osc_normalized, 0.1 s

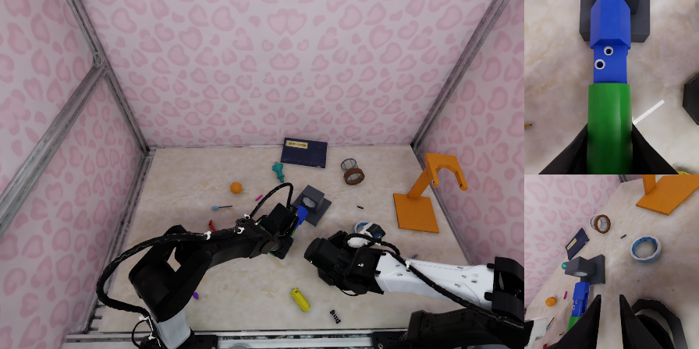R 259 -148 127, 80 -24 -54, -55 -64 -53, 25. L 288 28 47, 38 -28 -88, -59 -81 0, 44. Camera -108 85 871, 63 -1 -78, -1 -100 0

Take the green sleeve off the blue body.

[0.000, 0.000, 0.000, 0.000, 0.000, 0.000, 0.48, -0.043, 0.034, -0.007, 0.004, 0.005, -0.001, 1.00]
